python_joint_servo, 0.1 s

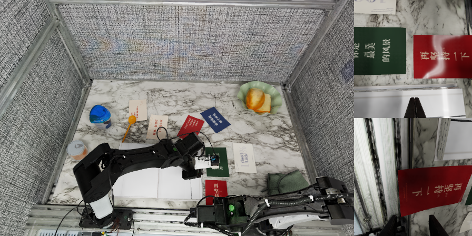R joints 94 71 41 -61 14 2, 34 -131 65, 26 0 -97, 97 2 26, 38. L joints -56 99 62 -25 20 28, 176 -61 81, -4 -55 -84, -100 0 5, 0. Camera -132 24 933, 56 2 -83, 4 -100 0
right.servo_j([1.634, 1.242, 0.714, -1.059, 0.251, 0.034])
right.gripper.move(0.038)
left.servo_j([-0.972, 1.734, 1.089, -0.442, 0.343, 0.483])
left.gripper.move(0.000)

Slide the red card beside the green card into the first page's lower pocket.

right.servo_j([1.621, 1.264, 0.691, -1.008, 0.233, 0.037])
right.gripper.move(0.040)
left.servo_j([-1.025, 1.858, 1.184, -0.328, 0.320, 0.436])
